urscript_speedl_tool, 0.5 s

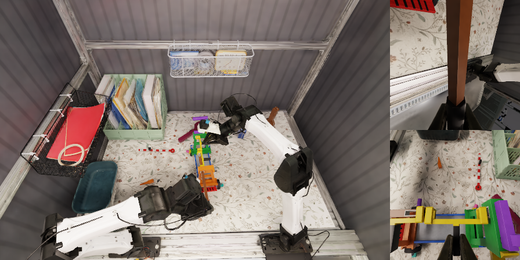R 51 681 481, -71 70 -7, -11 -1 99, 7. L 46 696 195, 67 73 10, 73 -68 9, 17. Camera 894, 0 78 63, 100 0 0

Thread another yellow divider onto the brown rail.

speedl(in_tool([0.000, 0.001, 0.000, 0.00, 0.00, 0.00]), a=5) # right
rq_move(255) # right
speedl(in_tool([0.017, 0.000, 0.000, -0.02, -0.01, 0.02]), a=5) # left
rq_move(255) # left
